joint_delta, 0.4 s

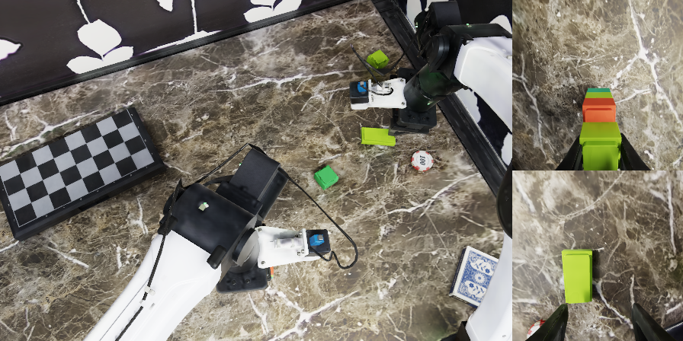R joints -15 121 94 -56 -9 -82, 423 -404 51, 16 10 -98, 91 -41 10, 59. L joints -53 122 110 -72 7 53, 251 -57 118, -4 -18 -98, -96 28 -1, 31. Camera 132 -15 763, 36 -14 -92, -35 -94 0

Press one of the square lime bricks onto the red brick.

R500500500500500500501 L498505515487497494469
